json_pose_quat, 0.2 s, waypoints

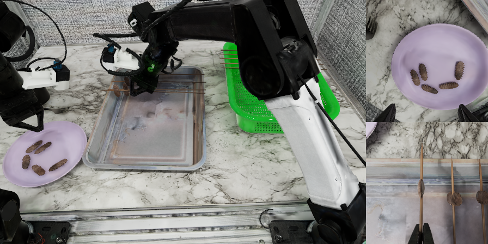R 368 110 77, 1 56 -83, 100 -4 -2, 2. L 224 312 131, 10 6 -99, -75 -66 -11, 67. Camera -124 -39 500, 66 2 -75, 0 -100 -2
{"right": {"position": [0.368, 0.110, 0.077], "rotation": [0.208, -0.691, -0.662, -0.203], "gripper": 0.002}, "left": {"position": [0.224, 0.312, 0.131], "rotation": [0.047, -0.910, 0.411, -0.031], "gripper": 0.067}}

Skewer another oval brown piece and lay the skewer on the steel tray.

{"right": {"position": [0.370, 0.109, 0.053], "rotation": [0.199, -0.693, -0.665, -0.197], "gripper": 0.000}, "left": {"position": [0.204, 0.315, 0.130], "rotation": [0.003, -0.921, 0.388, 0.003], "gripper": 0.068}}
